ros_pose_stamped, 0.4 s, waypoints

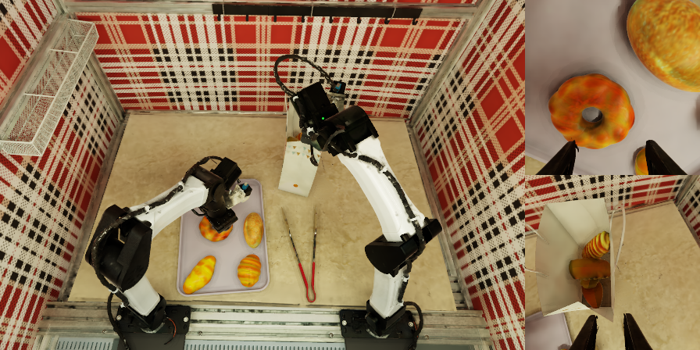R 395 -141 349, 67 -20 -72, -29 -96 0, 21. L 267 138 82, 5 -5 -100, -77 -64 0, 59. Camera -125 15 970, 53 0 -85, 2 -100 1
right_pose: {position: {x: 0.3951, y: -0.1405, z: 0.3491}, orientation: {x: 0.917, y: -0.133, z: 0.372, w: 0.056}}
right_gripper: {position: 0.0215}
left_pose: {position: {x: 0.2671, y: 0.1376, z: 0.0821}, orientation: {x: 0.905, y: -0.424, z: 0.033, w: 0.014}}
left_gripper: {position: 0.0589}

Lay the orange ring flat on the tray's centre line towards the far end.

right_pose: {position: {x: 0.3952, y: -0.1405, z: 0.3492}, orientation: {x: 0.917, y: -0.133, z: 0.372, w: 0.056}}
right_gripper: {position: 0.0225}
left_pose: {position: {x: 0.2550, y: 0.1447, z: 0.0724}, orientation: {x: 0.907, y: -0.422, z: -0.007, w: -0.002}}
left_gripper: {position: 0.0584}
